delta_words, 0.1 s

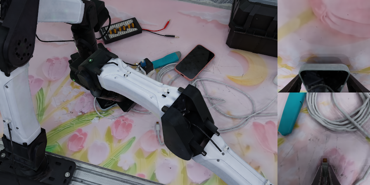R -15 705 422, 46 82 34, 61 0 -79, 8. L -144 696 493, 6 99 -10, 87 0 49, 74. Camera 720, -1 85 52, 100 1 0

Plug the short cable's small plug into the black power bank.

R up 1 near 2 tipright 1 close 8 L right 0 tipaway 0 close 42
